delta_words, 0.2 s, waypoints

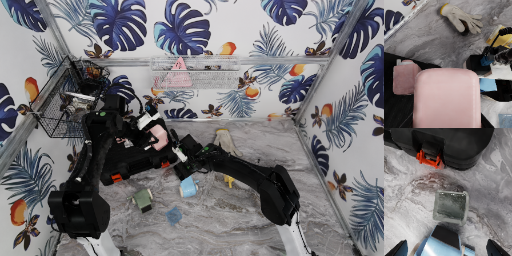R -33 773 468, -34 88 33, 76 5 65, 80. L -155 603 506, 56 74 38, 61 -5 -79, 54. Camera 872, 0 74 67, 100 0 0

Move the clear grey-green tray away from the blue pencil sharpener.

R left 13 down 21 away 8 tipnear 5 cw 9 tipright 9 open 1 L left 49 down 6 away 30 tipnear 1 ccw 16 tipleft 3 close 41
